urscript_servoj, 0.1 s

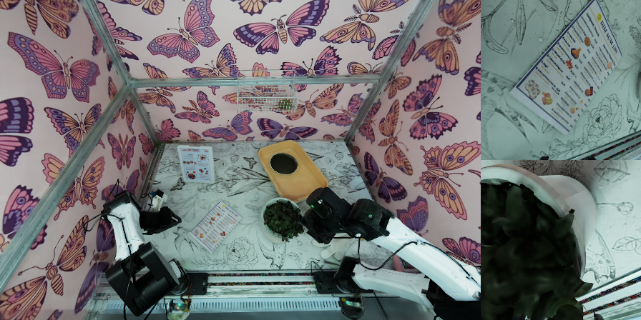R joints 50 57 63 -73 2 95, 138 -147 209, 28 29 -91, -66 -63 -40, 41. L joints 38 71 54 -81 35 26, 184 319 149, 26 -54 -80, 14 -80 59, 25. Camera -118 68 880, 64 1 -77, -1 -100 -1
servoj([0.8723, 0.9866, 1.1062, -1.2715, 0.0322, 1.6663]) # right
rq_move(142) # right
servoj([0.6591, 1.2401, 0.9432, -1.4196, 0.6162, 0.4602]) # left
rq_move(185) # left

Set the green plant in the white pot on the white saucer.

servoj([0.8766, 0.9661, 1.1085, -1.2716, 0.0587, 1.6949]) # right
rq_move(184) # left
